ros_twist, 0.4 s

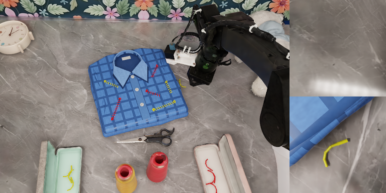R 465 -160 46, 10 15 -98, 92 -39 4, 22. L 159 333 135, 38 6 -92, 15 -99 -1, 14. Camera 1 -3 702, 52 -1 -85, 0 -100 1

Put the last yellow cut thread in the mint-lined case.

right_twist: {linear: {x: 0.005, y: 0.002, z: -0.001}, angular: {x: 0.01, y: -0.02, z: -0.01}}
right_gripper: {position: 0.022}
left_twist: {linear: {x: 0.000, y: 0.000, z: 0.000}, angular: {x: 0.00, y: 0.00, z: 0.00}}
left_gripper: {position: 0.014}
